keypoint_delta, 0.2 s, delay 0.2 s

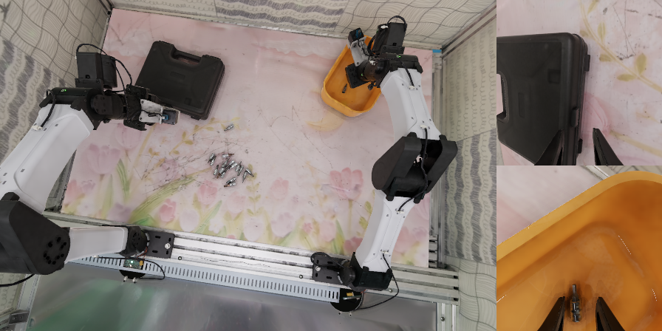R 345 712 427, 5 88 48, 92 -22 32, 28. L -245 631 267, 37 87 32, -21 42 -88, 30. Camera 738, 0 99 17, 100 0 0

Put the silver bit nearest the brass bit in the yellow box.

R498429479496501498504499501 L500500500499502496501498504
